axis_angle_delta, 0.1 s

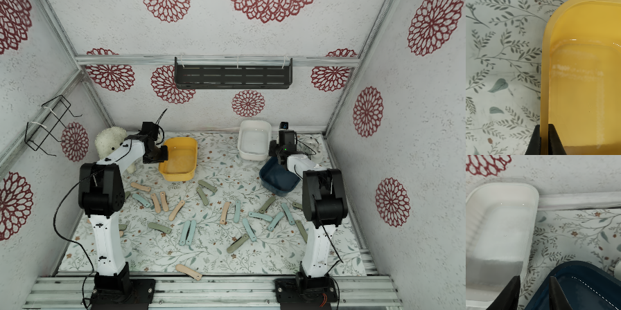R 559 -267 118, 80 1 -59, -5 -100 -7, 31. L 521 265 71, 43 -2 -90, 8 -99 7, 5. Camera -125 -53 879, 64 -1 -77, -1 -100 1

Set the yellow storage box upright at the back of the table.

right position: 1.8 0.8 -1.7; rotation: 0.12 0.97 -0.22 8.7; gripper: 3.0
left position: 0.4 -0.6 2.8; rotation: -0.19 -0.63 -0.75 6.5; gripper: 0.0
